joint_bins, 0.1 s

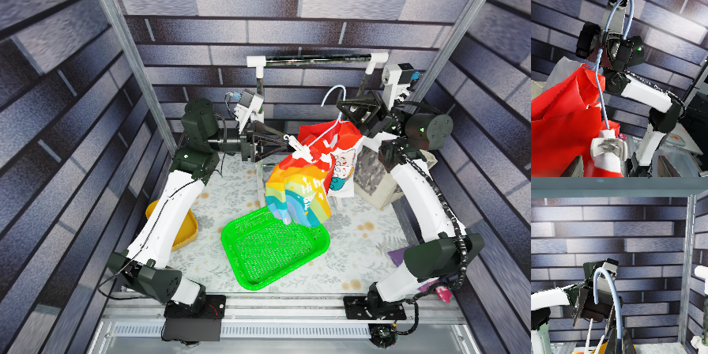R joints 9 94 104 48 -70 56, 321 -93 595, 4 96 28, 100 -4 -1, 4. L joints -18 85 100 -7 73 -26, 276 43 523, -2 -100 4, -94 3 33, 56. Camera -107 84 865, 62 -1 -78, 0 -100 2

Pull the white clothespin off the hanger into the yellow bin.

128 127 127 126 128 126 0 126 129 129 127 126 129 153
